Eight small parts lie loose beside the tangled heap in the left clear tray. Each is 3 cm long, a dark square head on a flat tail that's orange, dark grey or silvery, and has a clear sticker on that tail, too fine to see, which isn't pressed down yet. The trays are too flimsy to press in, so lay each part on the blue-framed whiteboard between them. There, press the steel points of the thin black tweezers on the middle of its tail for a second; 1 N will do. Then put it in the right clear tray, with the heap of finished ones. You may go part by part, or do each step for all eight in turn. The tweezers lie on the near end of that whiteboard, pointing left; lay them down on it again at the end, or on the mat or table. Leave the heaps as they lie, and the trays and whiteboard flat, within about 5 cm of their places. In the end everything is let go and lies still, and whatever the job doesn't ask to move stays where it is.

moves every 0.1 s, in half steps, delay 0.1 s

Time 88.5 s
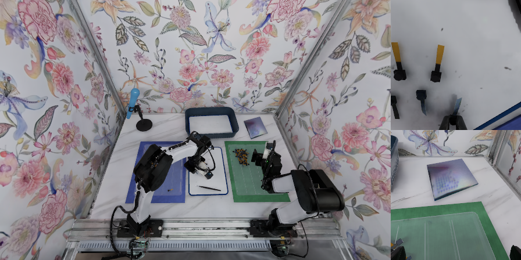C551 R602699376522529593598491480094 L503718354500600500432500427007

hold
L502496501
L502496501
L502496501
L502496501
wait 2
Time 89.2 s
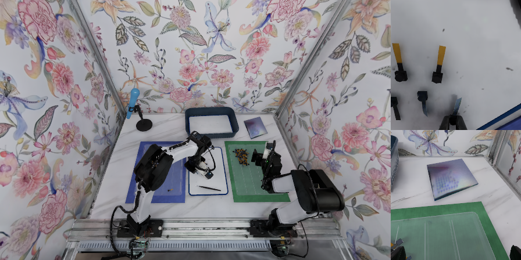C551 R602699376522529593598491480094 L504717354500600500431500427007

hold
hold
hold
hold
L500488500500500500509
L500478500500500500509
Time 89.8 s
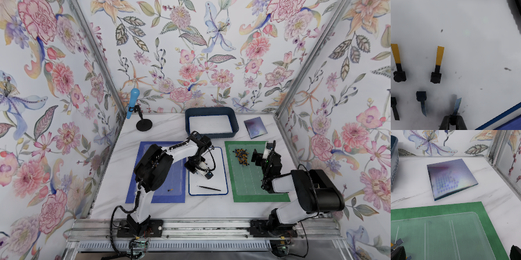C551 R602699376522529593598491480094 L503717354500600500431500427009

L500464500500500500507
L500456500
L493458495500486500500
L487460490500470500500
L468464478500458500500
